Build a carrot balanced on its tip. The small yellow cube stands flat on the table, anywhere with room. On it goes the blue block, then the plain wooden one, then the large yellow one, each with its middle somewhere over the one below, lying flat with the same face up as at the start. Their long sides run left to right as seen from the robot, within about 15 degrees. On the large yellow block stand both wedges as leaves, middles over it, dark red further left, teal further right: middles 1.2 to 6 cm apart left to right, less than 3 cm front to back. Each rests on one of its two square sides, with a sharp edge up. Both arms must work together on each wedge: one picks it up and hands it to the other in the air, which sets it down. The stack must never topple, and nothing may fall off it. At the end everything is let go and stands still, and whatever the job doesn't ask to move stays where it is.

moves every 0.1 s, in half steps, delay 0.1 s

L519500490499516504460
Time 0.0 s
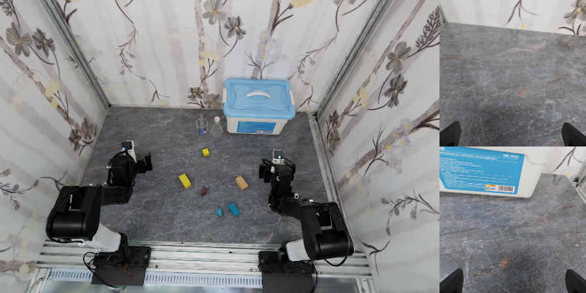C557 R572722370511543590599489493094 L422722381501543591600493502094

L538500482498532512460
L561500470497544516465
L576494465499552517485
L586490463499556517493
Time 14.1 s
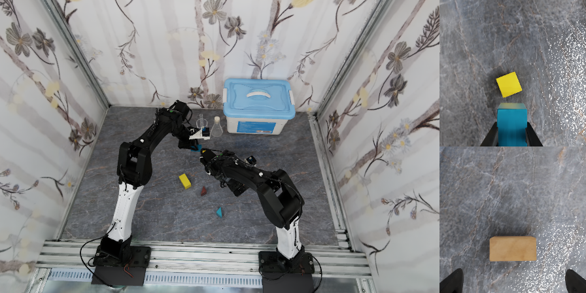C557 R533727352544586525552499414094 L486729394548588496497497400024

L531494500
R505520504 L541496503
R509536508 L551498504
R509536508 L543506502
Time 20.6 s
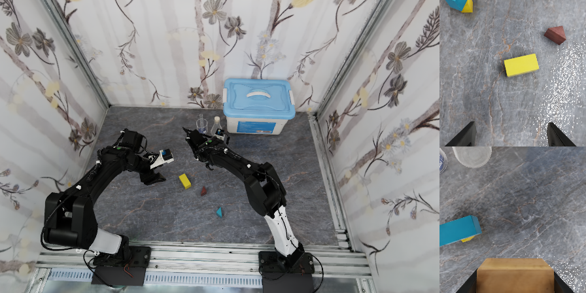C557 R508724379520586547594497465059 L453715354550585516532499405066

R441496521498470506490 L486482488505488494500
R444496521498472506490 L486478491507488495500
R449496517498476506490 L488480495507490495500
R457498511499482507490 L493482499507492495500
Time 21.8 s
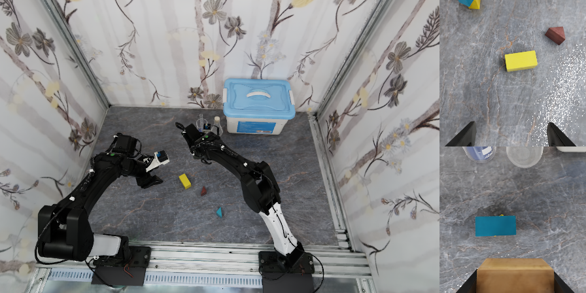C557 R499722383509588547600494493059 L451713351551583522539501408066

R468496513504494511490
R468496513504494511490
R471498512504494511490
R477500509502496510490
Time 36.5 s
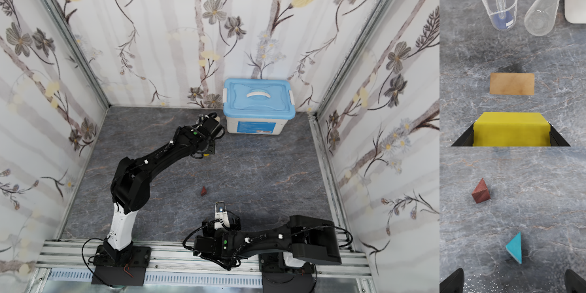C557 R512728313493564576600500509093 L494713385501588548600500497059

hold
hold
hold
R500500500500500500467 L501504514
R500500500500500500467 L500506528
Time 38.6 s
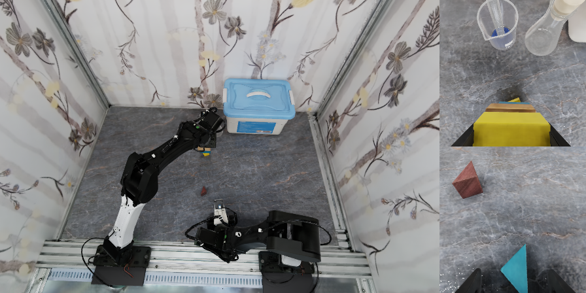C557 R511741319492564576599498512061 L495717396501587550600501497059

R498500506 L494520500494502498490
R500500506 L493520499493502499490
R499500504 L494514500
L497510500
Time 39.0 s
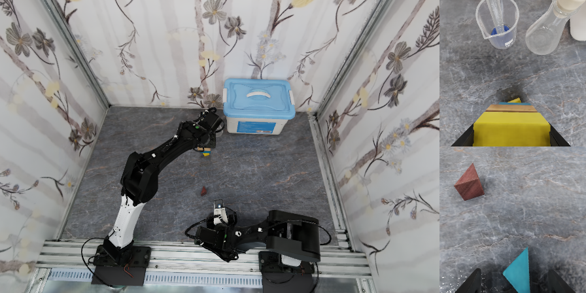C557 R511741320492564576599499511061 L494719396501588548600500497059

L500504497
hold
hold
hold
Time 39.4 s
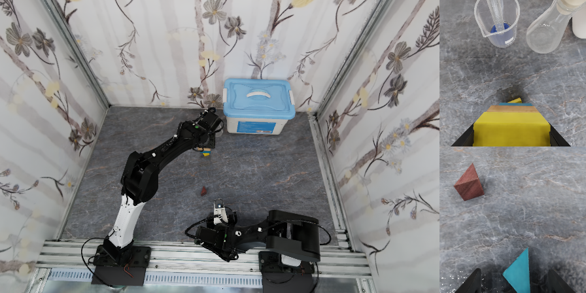C557 R511741320492564576599499512061 L494719396502588547600500496059

hold
R500498500500500500460 L500500497500498500535
R500498500500500500460 L500500497500498500535
R500498500500500500467 L498500499500498500523
R500498500500500500488
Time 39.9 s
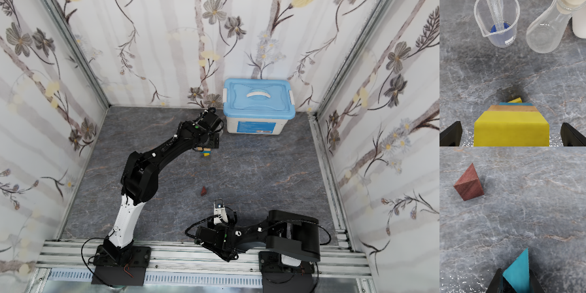C557 R511741320492564576599499512020 L494719396502588547600500496093

R500498500500500500490
R500498500500500500491
R500498500500500500491
R499478502508492496490 L499488492
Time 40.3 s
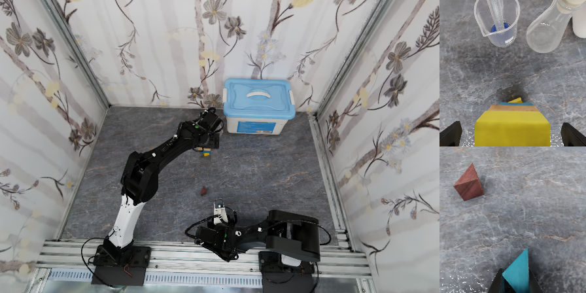C557 R511741320492564576599499512019 L494719396502588547600500496093

R500458503516486493490 L499476486
R498440512525480489490 L498456477
R498428522530478489490 L497434469
R493428530533476489490 L500412463
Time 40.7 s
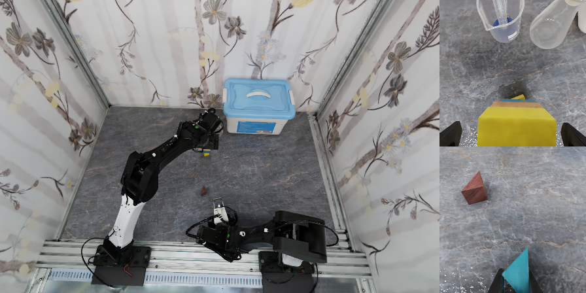C557 R511736321488560579598494519019 L492721394499590544600502497093

R495430537534476487490 L505388460508500496500
R492432543536476488490 L504384467512514486500
R490430546536476488490 L503392474512526476500
R483426546536474491490 L501410474509538471500
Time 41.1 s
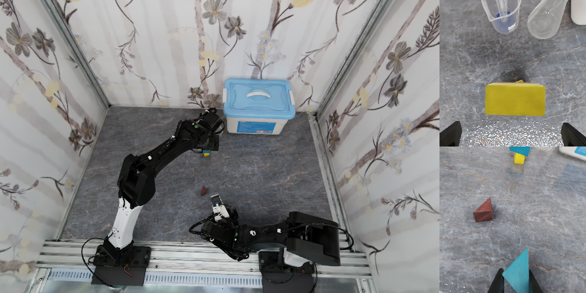C557 R511729326482551584594483531019 L493711387503590544600500493093

R480422546535472493490 L506424477509544468500
R477422543535472493490 L509432484510548464500
R474422541534470494490 L514436480511550462500
R471424538534468494490 L518430479512552461500
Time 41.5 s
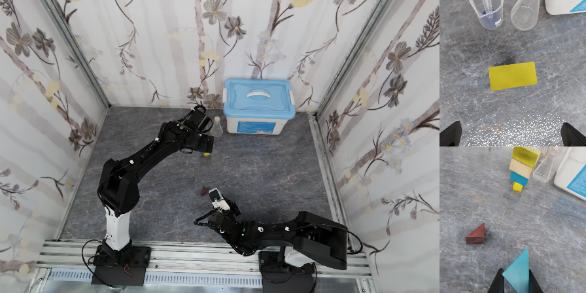C557 R511721333476540588588470537019 L490707382522589539596487476093

R474422538534466497490 L521424478513554459500
R472420537534466497490 L522422477513556459500
R470416535534464497490 L519424474513556459500
R467414533535464498490 L519426471513556459500
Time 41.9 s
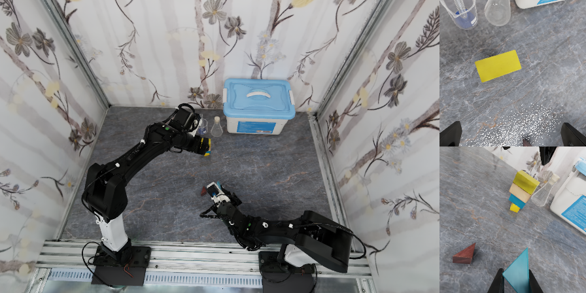C557 R510714340468532589580459544019 L489703379542585532586473457093

R469414531535464498490 L518426466513556459500
R470414530535464498490 L517424464515556458500
R470412530535462498490 L517424462515558458500
R467406530537462500490 L513422459515558458500
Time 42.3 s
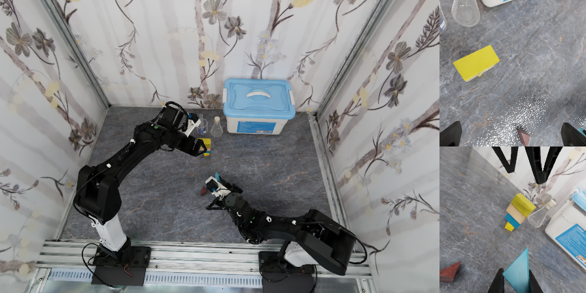C557 R510708347458525587570448549019 L489699375561577521570461440093

R464400530538462501490 L512424458515558458500
R459394531540462502490 L510426451512558458500
R459396531540462502490 L508426450512556458500
R462416518533468504490 L509434461511544465500
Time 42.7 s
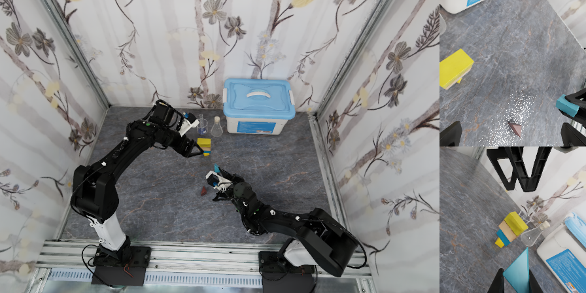C557 R509700353448517584561439550019 L488694370575566506548452426093

R460432516530470502490 L510438466511540468500
R460444513527474502490 L509446471509536471500
R462444518527476502490 L506452474506534471500
R469442516525480505490 L505460478505528475500
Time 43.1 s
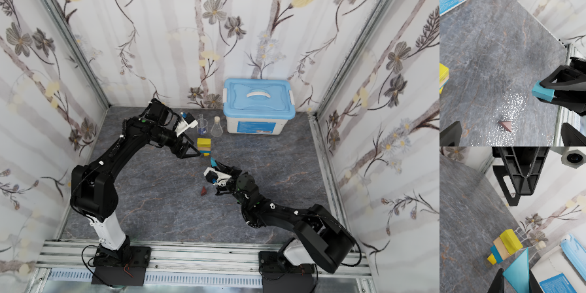C557 R505697357440513579553433552019 L488689367581558496531450419093

R470446511525482505490 L504464480504526477500
R471450510523482506490 L504462480504526477500
R471456510522482505490 L503460481504524477500
R473456511522484505490 L501462480504524477500
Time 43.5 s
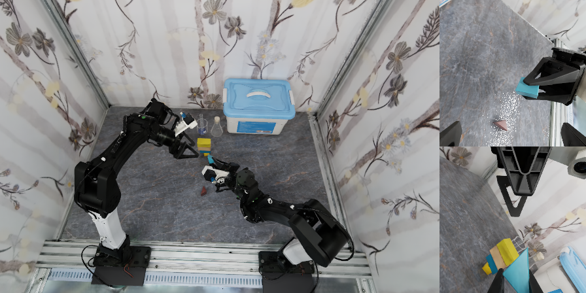C557 R503696359435510575548429551019 L488688365584553487520449416093

R471454510523484506490 L500462479502522476500
R474454507522486508490 L501464483502520478500
R479456503519488508490 L503466487503514481500
R486454501516492509490 L505468491501508483500
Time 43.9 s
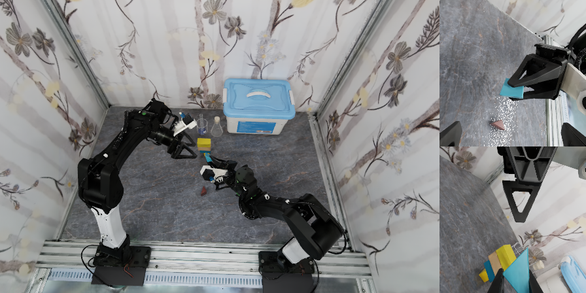C557 R501696360432508572545426551019 L488687363585550481511449415093

R487454500515494510490 L504470493502506486500
R489456501512494510490 L504470495502504486500
R489458501512494510490 L504472495500504487500
R492464501511496509490 L504474498502502488500
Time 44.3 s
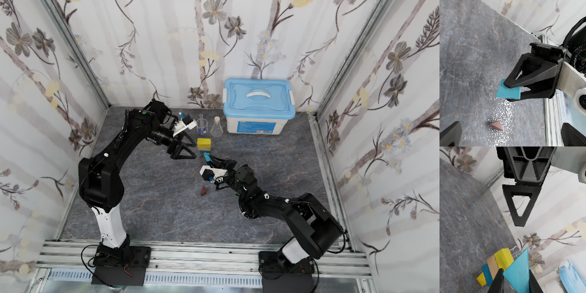C557 R500693360430505571545425549019 L488685362586547479508449414093

R494476500506498505490 L503482500501502493500
R497490500 L502490501
L500496500
L500502500
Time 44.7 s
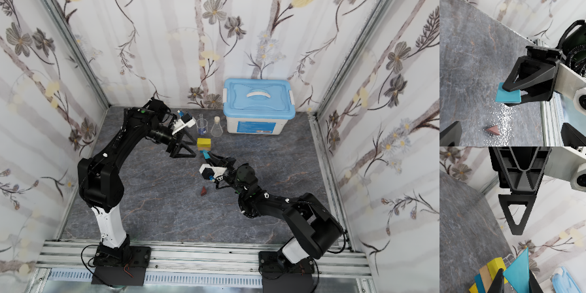C557 R499690361429501571546425547019 L488682362587544479505450414093

L500506500
L500506500
L500506500
L499506502
L500506500
L500504500
hold
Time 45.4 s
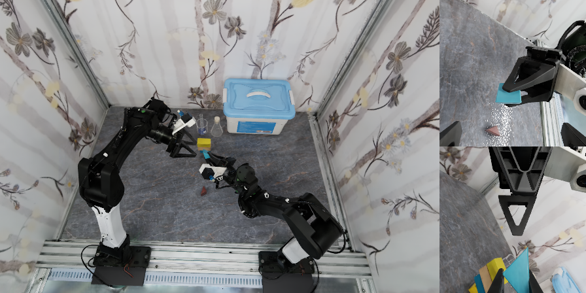C557 R499690361429501571546425547019 L488682362587544479505449414093

hold
hold
hold
hold
L511512499500500500480
